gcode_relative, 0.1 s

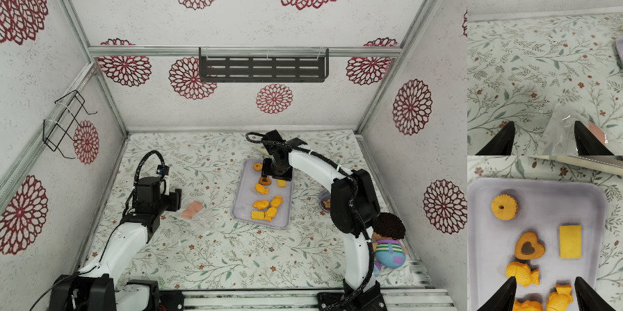R 433 -111 83, 32 -1 -95, -17 -98 -5, 63. L 337 271 126, 80 -11 -59, -14 -99 1, 62. Camera -139 59 877, 65 -1 -76, -1 -100 0

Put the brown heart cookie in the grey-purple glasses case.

T1 G91 G1 X-0.2 Y5.8 Z-12.3 A-0.5 B0.4 C-1.0 S62.6
T2 G91 G1 X0.0 Y0.0 Z0.0 A0.0 B0.0 C0.0 S60.9
